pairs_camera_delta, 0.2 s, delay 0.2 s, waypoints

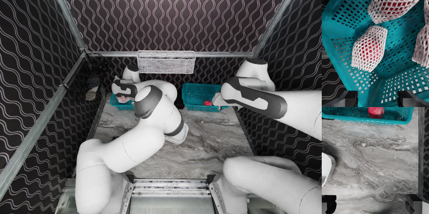R 368 6 727, 0 65 76, 100 1 -2, 78. L -281 -96 1003, -42 48 77, 74 67 -1, 45. Camera 886, 0 -63 -78

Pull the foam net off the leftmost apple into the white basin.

L: position x=-18 y=-5 z=+29 rotation rx=-4.3 ry=-3.7 rz=+4.8 grip=+3
